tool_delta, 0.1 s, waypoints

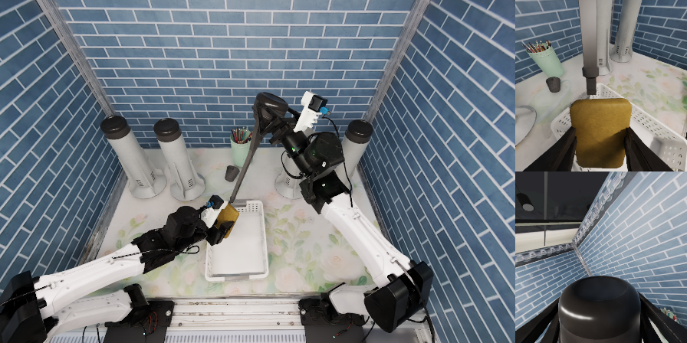R 39 350 499, -53 -38 76, 60 47 65, 86. L -97 685 369, 63 45 64, 71 2 -71, 59. Camera 881, 1 77 64, 100 -1 0

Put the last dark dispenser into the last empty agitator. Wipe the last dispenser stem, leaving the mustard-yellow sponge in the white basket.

R492508498497496495459 L478501497500490499460
